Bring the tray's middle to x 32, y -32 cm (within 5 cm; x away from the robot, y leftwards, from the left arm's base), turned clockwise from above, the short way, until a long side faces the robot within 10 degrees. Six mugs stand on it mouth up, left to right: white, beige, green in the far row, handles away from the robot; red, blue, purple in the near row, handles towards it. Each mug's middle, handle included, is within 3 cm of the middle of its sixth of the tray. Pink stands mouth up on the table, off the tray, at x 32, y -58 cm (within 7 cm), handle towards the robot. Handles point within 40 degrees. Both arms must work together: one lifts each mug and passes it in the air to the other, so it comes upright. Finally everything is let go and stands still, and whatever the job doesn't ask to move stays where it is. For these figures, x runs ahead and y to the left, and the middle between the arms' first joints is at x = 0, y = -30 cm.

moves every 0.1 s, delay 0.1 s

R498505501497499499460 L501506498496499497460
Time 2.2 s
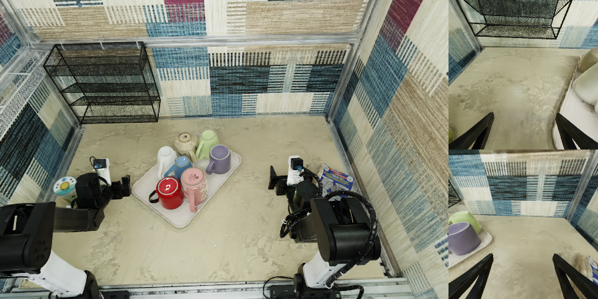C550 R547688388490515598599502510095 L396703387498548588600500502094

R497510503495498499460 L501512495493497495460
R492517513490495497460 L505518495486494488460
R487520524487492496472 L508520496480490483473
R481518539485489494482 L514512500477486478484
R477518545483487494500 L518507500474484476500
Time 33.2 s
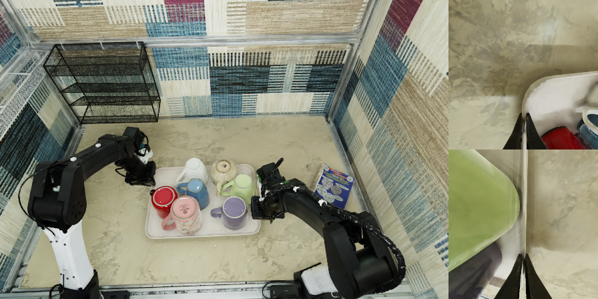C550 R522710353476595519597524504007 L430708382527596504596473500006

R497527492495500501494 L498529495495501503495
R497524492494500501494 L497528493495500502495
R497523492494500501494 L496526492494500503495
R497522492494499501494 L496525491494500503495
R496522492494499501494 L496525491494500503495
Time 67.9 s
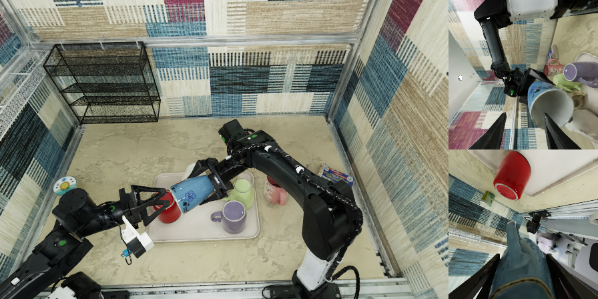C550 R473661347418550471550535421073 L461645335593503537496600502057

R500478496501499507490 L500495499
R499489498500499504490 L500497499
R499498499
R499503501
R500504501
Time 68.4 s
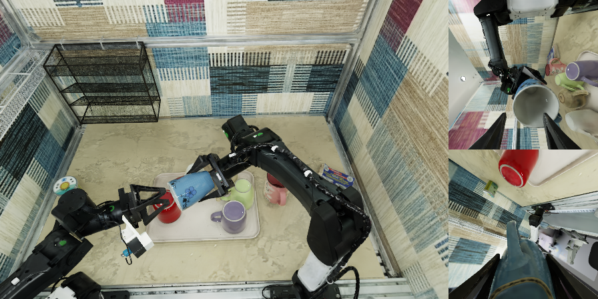C550 R474654346416545470548539422073 L461644335593502537496600504057

R499504502
R499504502
R499504502
R500504502
R500503502
R500503502
R500503501
R500502501
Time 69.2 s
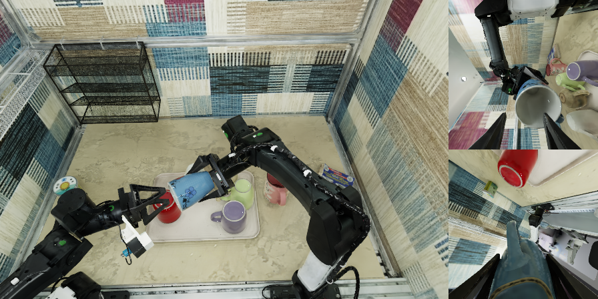C550 R473655346416545470548539422073 L461644335593501537496600505057

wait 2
L500502501498499501500
L499504502496498501500
L500496503498497501500
L501489503499496500500
L510485508501497499500
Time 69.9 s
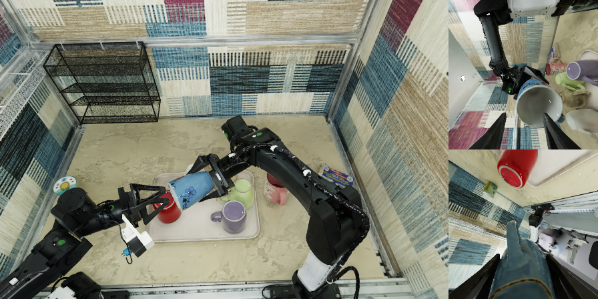C550 R473655346416545470548539422073 L461642335592502539496600505057

L517486512502497498500
L523498516499499500500
L526506518497499501500
L518503513499499501500
L511500508500499500500
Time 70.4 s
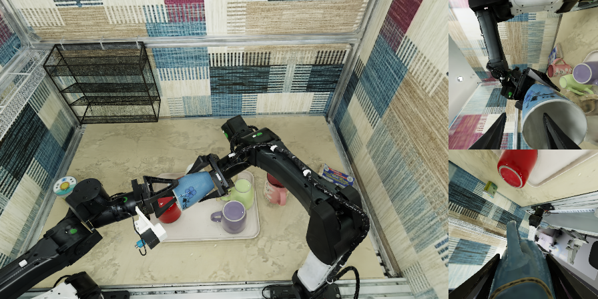C550 R473655346416545470548539422073 L470643339592506538493600501057

L502493504502499498500
L501493502502500498500
L500496502501500498460
L500497502501500499460
L500498502501500499463
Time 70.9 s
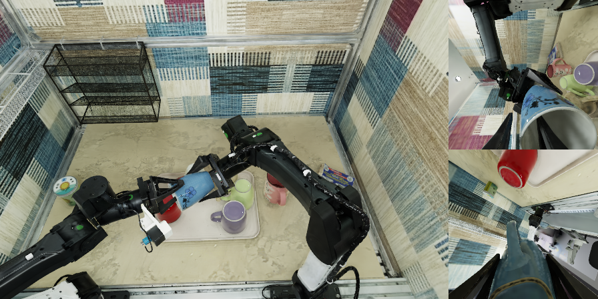C550 R473655346416545470548539422073 L471642340592505538494600502018

L500498501501500499483
L500498501501500499493
R501501498 L500500499501500500493
R501501497 L500500499501501500493
R501501497
R501501497
R501501498
R501501498
R501501499499500499521
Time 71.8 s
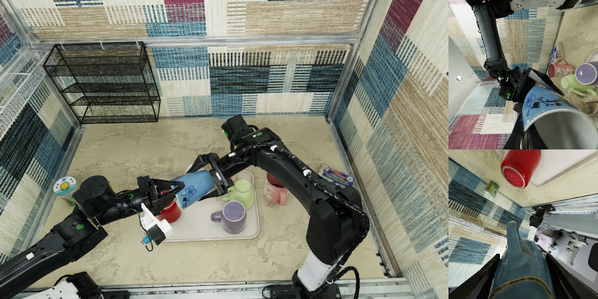C550 R473655347415545471548541422073 L471641340592504539495600502008

R501501499499500499521
R501501499499500499520
L499496500
R499500502 L499494501502499498494
R499500502 L499494501501498498494
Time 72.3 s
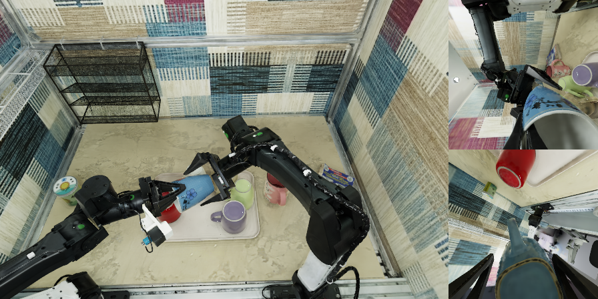C550 R474655346416545470549537421093 L472643340593506537493600501007

R501501499 L499495500501499498494
R503501496500498500500 L499495499
R513497495499497499500 L494498496501501498494
R524493493498496499500 L489501493
R529487505502497500500 L483505493499500498494
R530486514504499501500 L480508494497499498494
R524495515514496501500 L486511501486497499494
R519504512522494500500 L493515507476495501494
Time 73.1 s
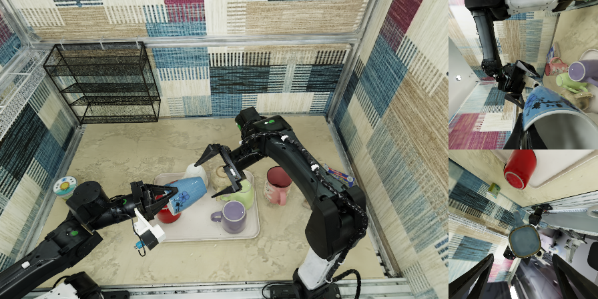C550 R483649352415546474547543423093 L465645339592504540495600500007

R519512509536489497500 L503518515460492502494
R523516510548486495500 L507517523449488502494
R530516511558484492500 L509511529443482502494
R535516514563484490500 L509511528441478503494
R537514518566483486500 L508516522440475504494
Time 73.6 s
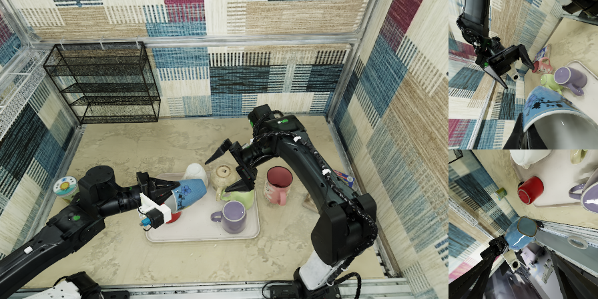C550 R492652354420558489558572460093 L468650349585530544497586448007

R538514522566482482500 L505522518440473506494
R539512525565482478500 L500528513441469508494
R541511527563482475500 L497530509443467510494
R543509527561483471500 L494530503446465512494
R544506527559484468500 L491529498449463514494
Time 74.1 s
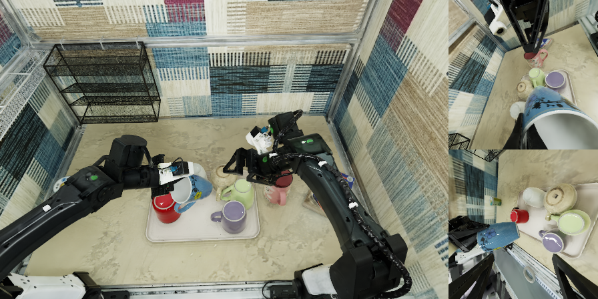C550 R506656358432570522573562527093 L471655359566563540519538409007

R543503523554486467500 L487529493453461517494
R542500521549489467500 L484529489455460519494
R535500516538492472500 L479528485459459521494
R528500513529495478500 L475527482462458524494
R519501510518498485500 L476523481468461524494
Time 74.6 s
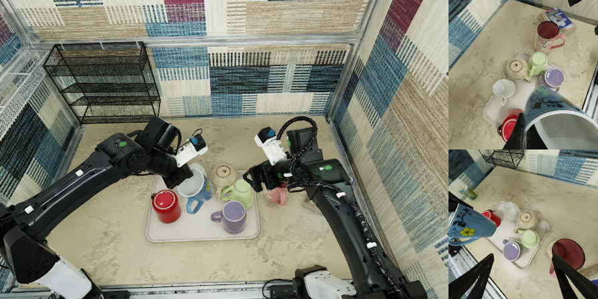C550 R520657361449569551579514559093 L471662362538588527557501418007

R512502508512499490500 L478519481473465524494
R507502508508500494500 L482515482480474520494
R506503507506501496500 L485511483485481516494
R505503506504501497500 L485508483489489513494
R505502505504501497500 L486505484491493510494
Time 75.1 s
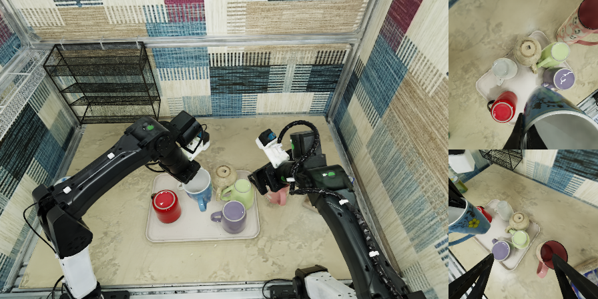C550 R522657362453569556579505561093 L470666362517597519579498438007

R503501504503501498500 L487505484493496509494
R502500503 L489505484493498508494
L489505485493499508494
L490505485494499508494
L490505487494500507494
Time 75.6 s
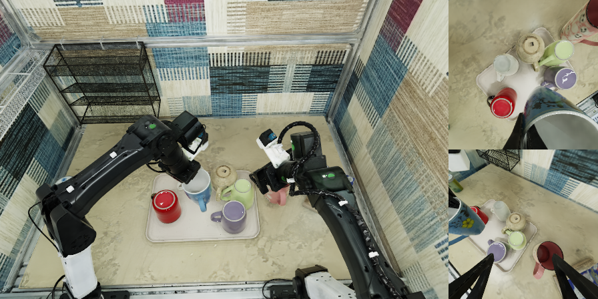C550 R523657364455568558580501561093 L470666360515597517581498441007

L491505488495500506494
L492503492496500504494
L494502495497500503494
L497501497
hold
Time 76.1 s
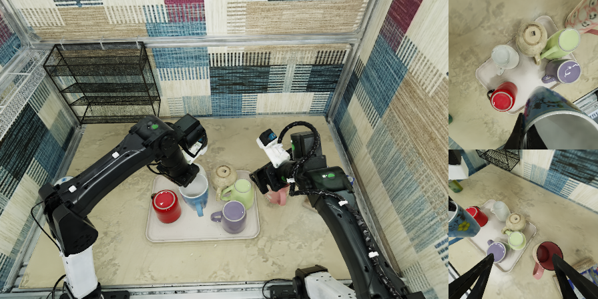C550 R523657364455568558580501561093 L467667358510599513581500441007

hold
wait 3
L501501504503499500494
L501503508505498500494
L504512512506497500494
L505521513507497500494
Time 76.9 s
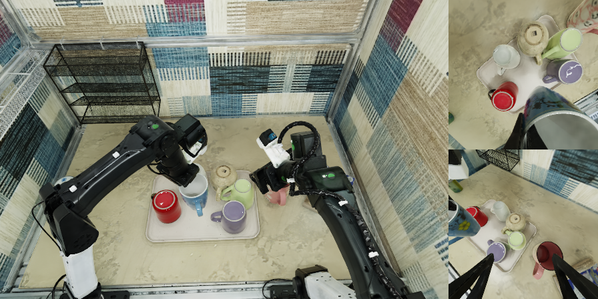C550 R523657364455568558580501561093 L467668359509599515581501442007

L504533510505497499494
L504539507505498498494
L503538505504499497494
L503533504505499496494
L502524503505499496494
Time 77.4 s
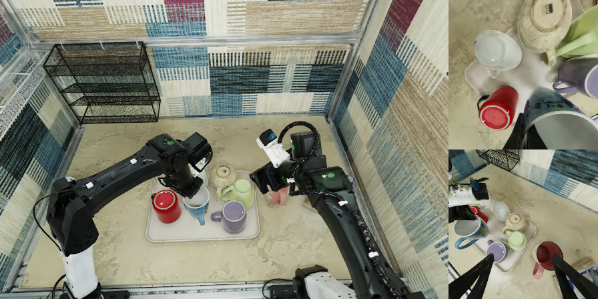C550 R523657364455568558580501561093 L467688359503599512582505443007

L500519502505499496494
L500511502505500496494
L500505502505500496494
L500500502504500497494
L499500501504500498494
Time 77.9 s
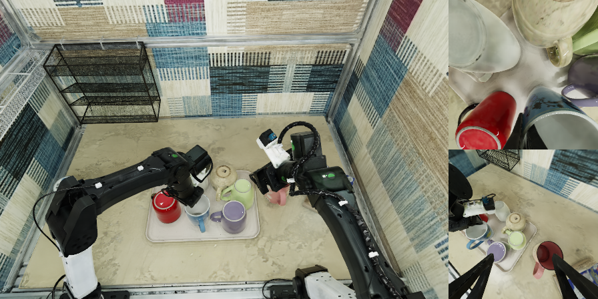C550 R523657364455568558580501561093 L467696359504599513582504443007

L498501500503500498494
L497501499
L497501499502500499516
L497501499501500500516
L497501499501500500513
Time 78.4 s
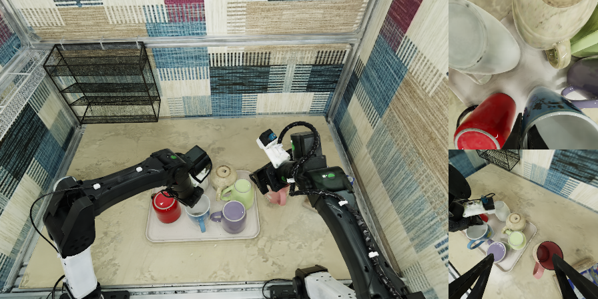C550 R523657364455568558580501561093 L467696359505599515582504443021

L496501497
L495501497
L495501497
L496499498
L497498499
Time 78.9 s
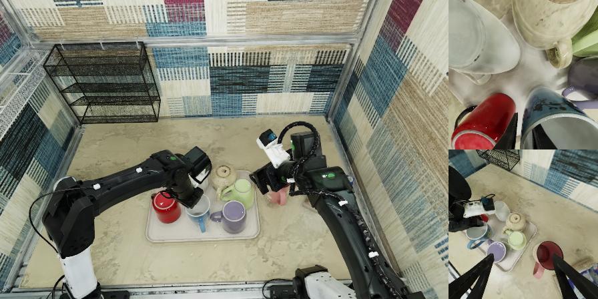C550 R523657364455568558580501561093 L466697359505599515582504443021

L493495495499500502500
L489493491496500505500
L490478491496500505500
L493463493496500504500
L500454502500502498500
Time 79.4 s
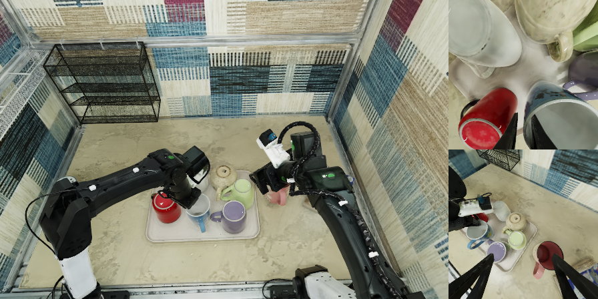C550 R523657364455568558580501561093 L465692357503599513582505443021

L503455505501503495500
R495502502499499499500 L486468504498505492535
R491503504498497497500 L473476505496507490534
R477505509495493495500 L451478507496505487517
R465503513494490494500 L441479506497505484500
